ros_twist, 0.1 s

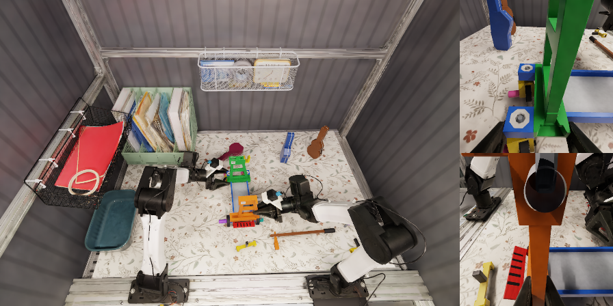R 241 -41 109, -4 96 -26, 100 4 -1, 10. L 425 73 56, 5 -96 -26, -100 -5 1, 58. Camera -107 67 894, 63 -1 -78, -2 -100 0

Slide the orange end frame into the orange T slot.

right_twist: {linear: {x: -0.003, y: 0.017, z: -0.001}, angular: {x: -0.01, y: 0.03, z: 0.03}}
right_gripper: {position: 0.000}
left_twist: {linear: {x: 0.000, y: 0.000, z: 0.000}, angular: {x: 0.00, y: 0.00, z: 0.00}}
left_gripper: {position: 0.017}
